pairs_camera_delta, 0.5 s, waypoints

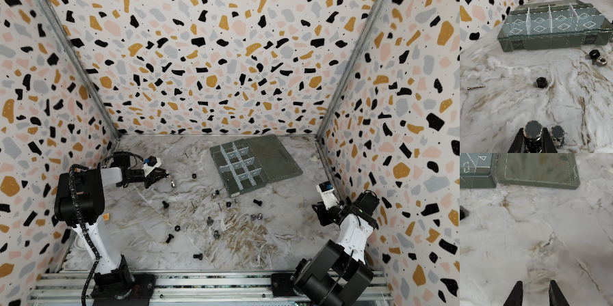R 338 205 829, -25 -7 97, 94 -26 23, 25. L -291 92 963, 83 -3 55, 38 76 -52, 14. Camera 883, 1 -65 -76

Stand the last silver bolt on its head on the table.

R: position x=+0 y=+0 z=+0 rotation rx=+0.1 ry=+0.1 rz=-0.1 | L: position x=-8 y=-6 z=+35 rotation rx=-0.7 ry=+2.6 rz=-5.7 grip=-14
